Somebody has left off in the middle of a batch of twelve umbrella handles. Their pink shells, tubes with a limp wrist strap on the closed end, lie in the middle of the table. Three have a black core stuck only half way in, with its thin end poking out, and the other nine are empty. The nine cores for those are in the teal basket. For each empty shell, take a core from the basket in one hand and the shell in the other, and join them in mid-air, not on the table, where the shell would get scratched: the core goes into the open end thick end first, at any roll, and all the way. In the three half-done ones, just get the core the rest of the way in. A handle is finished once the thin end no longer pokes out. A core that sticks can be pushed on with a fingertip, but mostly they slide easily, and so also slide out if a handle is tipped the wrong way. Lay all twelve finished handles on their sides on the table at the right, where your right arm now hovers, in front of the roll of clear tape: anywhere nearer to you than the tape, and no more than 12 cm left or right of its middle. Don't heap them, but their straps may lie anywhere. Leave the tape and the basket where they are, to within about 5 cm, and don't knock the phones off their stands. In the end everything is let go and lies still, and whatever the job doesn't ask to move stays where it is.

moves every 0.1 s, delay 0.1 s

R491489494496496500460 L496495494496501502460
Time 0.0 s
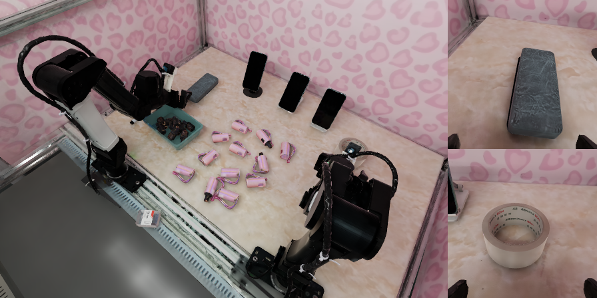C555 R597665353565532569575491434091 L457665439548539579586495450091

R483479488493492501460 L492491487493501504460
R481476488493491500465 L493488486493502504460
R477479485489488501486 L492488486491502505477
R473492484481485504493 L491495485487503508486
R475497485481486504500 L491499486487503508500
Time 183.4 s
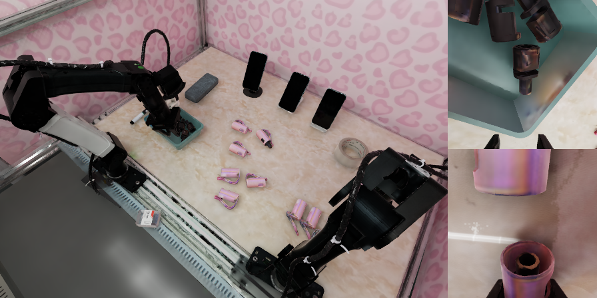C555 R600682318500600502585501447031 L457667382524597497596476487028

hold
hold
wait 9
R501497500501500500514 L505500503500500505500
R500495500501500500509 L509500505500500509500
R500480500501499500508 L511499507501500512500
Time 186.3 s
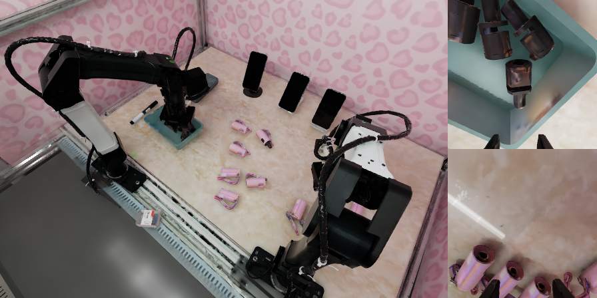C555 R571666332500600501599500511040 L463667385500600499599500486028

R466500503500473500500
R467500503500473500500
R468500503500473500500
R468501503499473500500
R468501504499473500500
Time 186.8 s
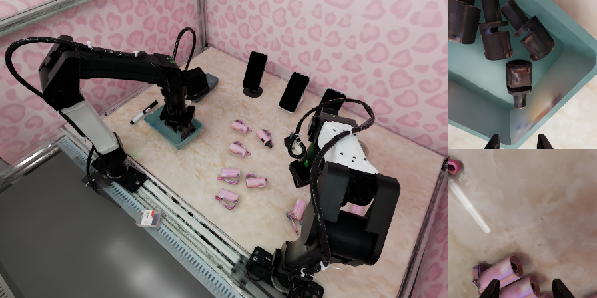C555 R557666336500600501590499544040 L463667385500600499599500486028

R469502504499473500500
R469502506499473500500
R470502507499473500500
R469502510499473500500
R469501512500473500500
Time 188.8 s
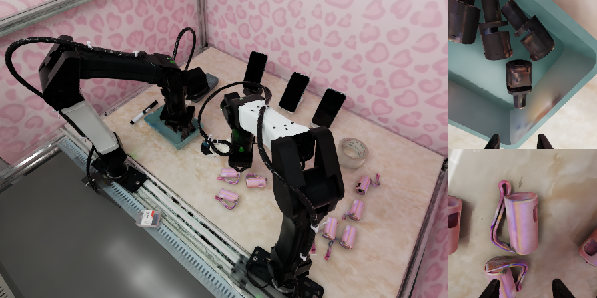C555 R511667353500600501507499600040 L463667385500600499599500486028

R492501498498494500500
R495501498498495500500
R498501498498496500500
R500501497498497500500
R501501496498497500500
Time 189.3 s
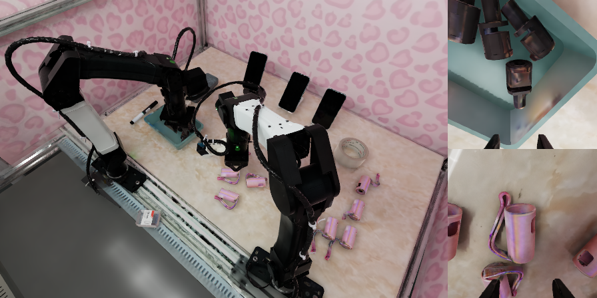C555 R509668353500600501503499600040 L463667385500600499599500486028

R501501496498498500500
R501501496498498500500
R501501497
R500501497
R500501498
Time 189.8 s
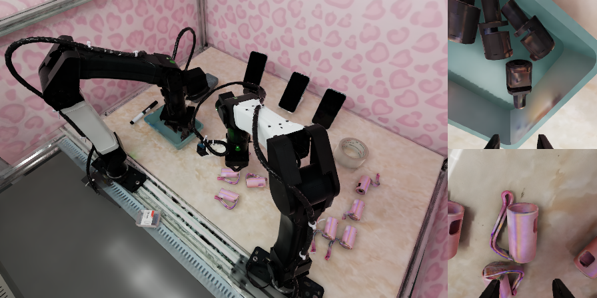C555 R509668353500600500501500600040 L463667385500600499599500486028

hold
hold
hold
L501506512500499500506
L502512522500499500506
L502512521
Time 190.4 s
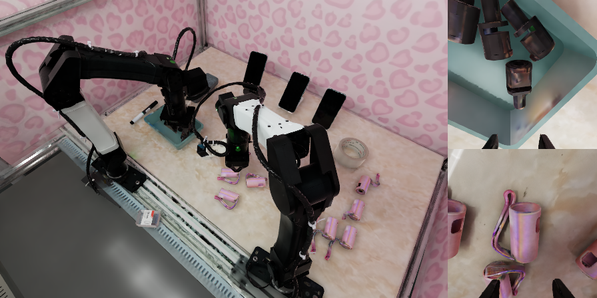C555 R509668353501600500500500600040 L463668387499600498599501487033

L501517517
L502518510
L500520508
L496523505
L495521503
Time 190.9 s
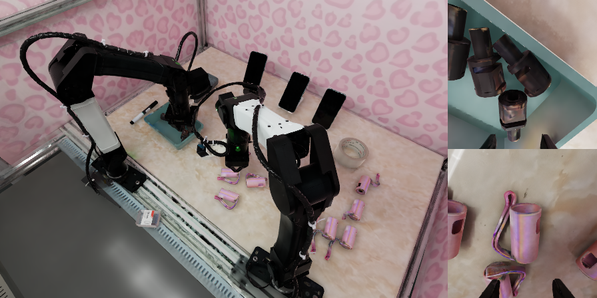C555 R509668352500600499500501600040 L465673392501600499599499487033

L495518501
L495516501
L495515500
L494515500
L493516499
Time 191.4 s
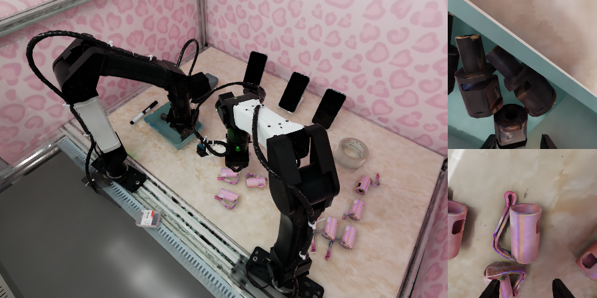C555 R509668352500600499500501600040 L465677392501600500599499487033

L493516499
L493513498
L494511498
L494509498
L494509498
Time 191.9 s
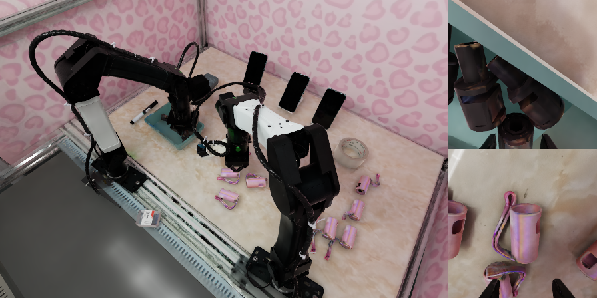C555 R509668352500600499500501600040 L465679392501600500599499487033

L493509498
L494507497
L495504497
L497501498
L498500499
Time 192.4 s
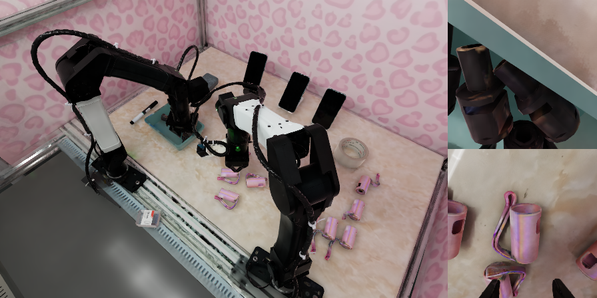C555 R509668352500600499500501600040 L464681392500600499599500487033

hold
hold
hold
L500499500500499500466
L500499500500499500466
L499499501500499500476
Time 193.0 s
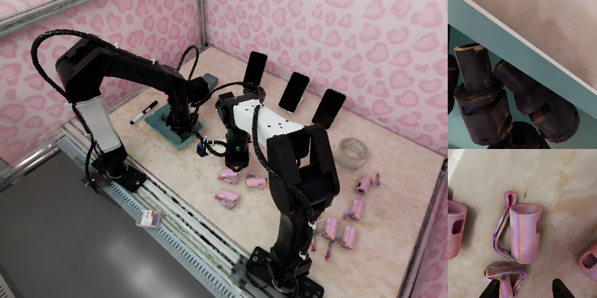C555 R509668352500600499500501600040 L464682392500600499599499486024

L499499501500499500476
L499499501500499500476
L500499500
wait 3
L499484500500499500490
L498469500500498500490
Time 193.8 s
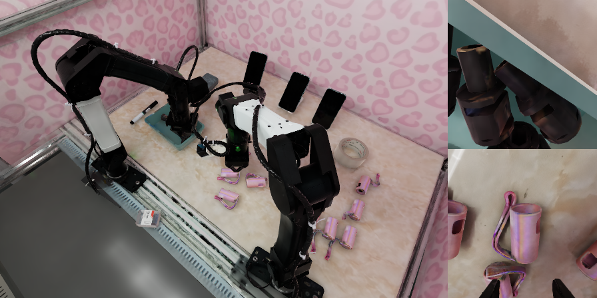C555 R509668352500600499500501600040 L463682392500600498599500487024

L497466501501490500490
L497468503502482498490
L492480501501476499490
L488488500500473501490
L489491501501472500490
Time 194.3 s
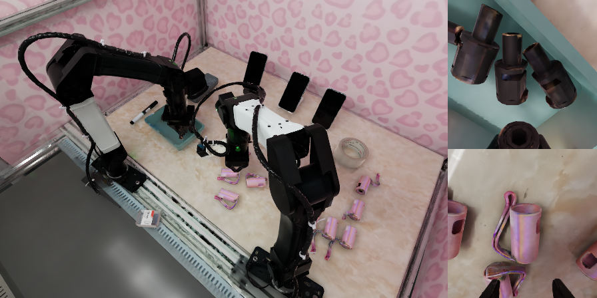C555 R509668352500600499500501600040 L461673392500600498600500502024

L490493501501471499490
L489497501501470499490
L488500500501470500490
L490505500501471500490
L492507500501471500490
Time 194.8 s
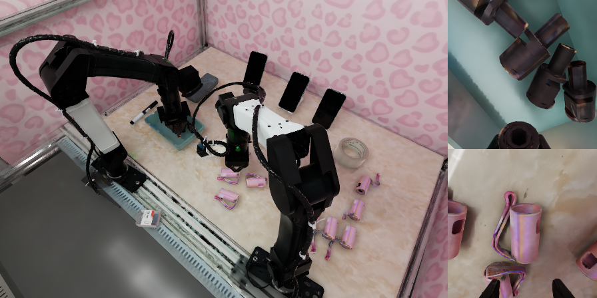C555 R509668352500600499500501600040 L457673392499600498593501535024

L496510502502477499490
L499511504502484498490
L501510504503489498490
L502508505503493498490
L503508504502495498490
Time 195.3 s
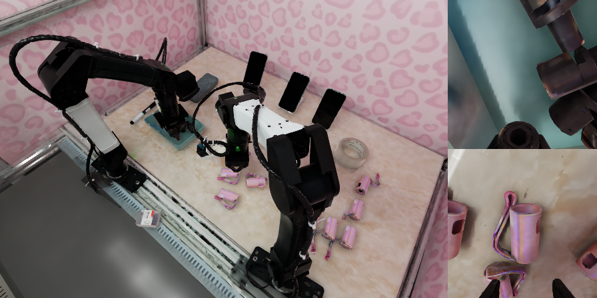C555 R509668352500600499500501600040 L454677391499600498583502555024

L503509504502497498490
L502510503
L502511503
L502508503
L502506503
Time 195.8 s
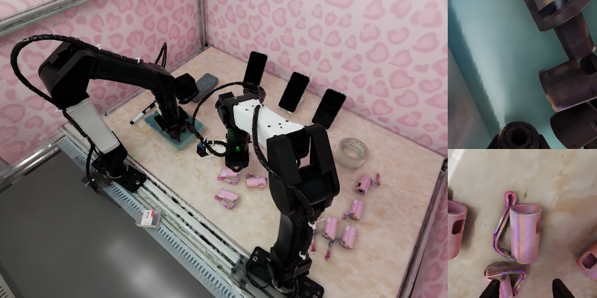C555 R509668352500600499500501600040 L455680392500600499582501557024

L501503503
L501503502
L500502502
L500502501
L500502501
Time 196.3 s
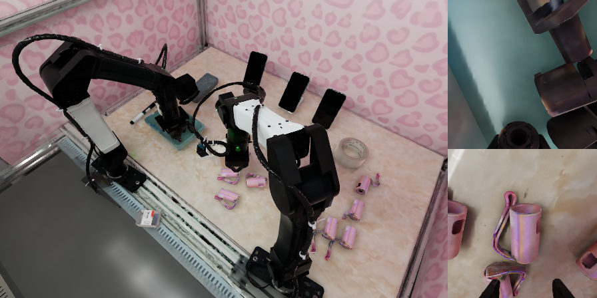C555 R509668352500600499500501600040 L455680392501600499582500558024

hold
hold
hold
L500498500500500501514
L499495500500500501510
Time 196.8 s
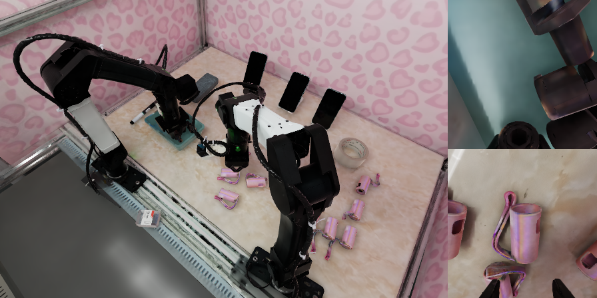C555 R509668352500600499500501600040 L455681392501600499581500558024

L499488500500505501509
L500480500500510501500
L501480501501518500500
L502481502501524499500
L500485501501528499500
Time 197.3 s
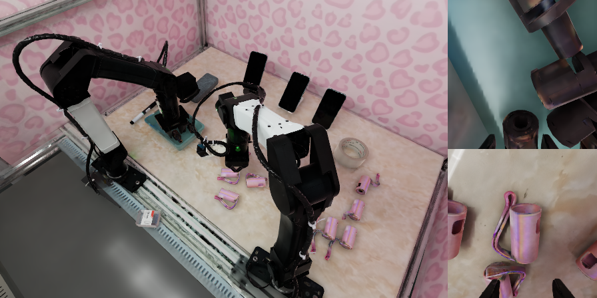C555 R509668352500600499500501600040 L455679392500600498585501552035

L501487501501530499500
L502487502502531498500
L503486503502531498500
L503486503502531498500
L504486503502532498500
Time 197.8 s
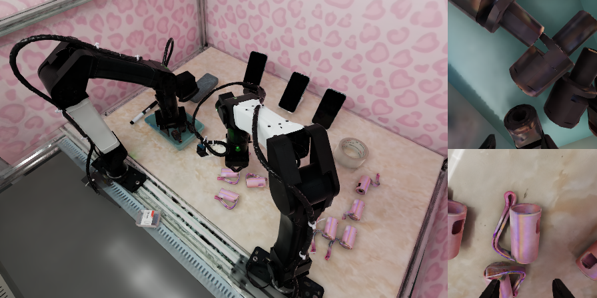C555 R509668352500600499500501600040 L454677392499600497597502522034

L503487503502532498500
L504487504502532498500
L504487504502532498500
L504486504502532497500
L504487504502532497500
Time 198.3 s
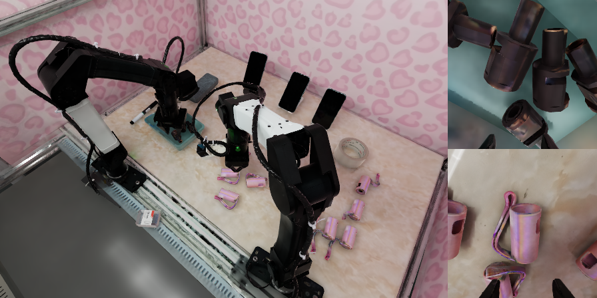C555 R509668352500600499500501600040 L454676392498600497599502488034

L504487504502532497500
L504487505502532497500
L505486505502532497500
L505486505503532497500
L505486505503532497500
